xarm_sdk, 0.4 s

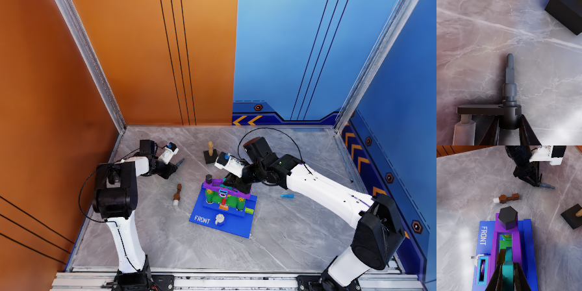R 288 27 196, 20 69 -70, 96 -28 0, 10. L 465 272 20, 47 -38 -79, -56 -82 6, 23. Camera -135 49 872, 66 1 -75, 1 -100 -1
right.set_servo_cartesian([288.0, 26.7, 196.2, -179.9, -45.6, 73.6])
right.set_gripper_position(90)
left.set_servo_cartesian([464.7, 271.7, 20.3, 175.6, -37.1, -31.7])
left.set_gripper_position(218)

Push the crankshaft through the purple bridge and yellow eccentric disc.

right.set_servo_cartesian([285.8, 25.0, 205.6, -178.5, -44.3, 72.6])
right.set_gripper_position(0)
left.set_servo_cartesian([462.7, 270.9, 19.3, 175.1, -36.9, -31.5])
left.set_gripper_position(0)
